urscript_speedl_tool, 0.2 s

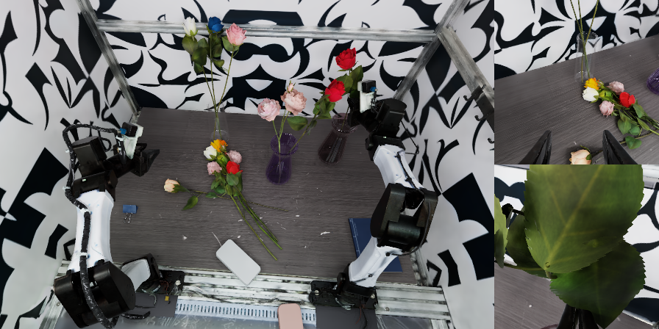R 357 638 666, -27 19 94, 95 -13 30, 2. L -296 665 479, 44 42 79, 87 -1 -48, 46. Camera 928, 1 84 54, 100 -1 0

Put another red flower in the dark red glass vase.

speedl(in_tool([-0.006, 0.000, 0.003, 0.00, 0.00, 0.00]), a=5) # right
rq_move(255) # right
speedl(in_tool([0.000, 0.000, 0.000, 0.00, 0.00, 0.00]), a=5) # left
rq_move(127) # left
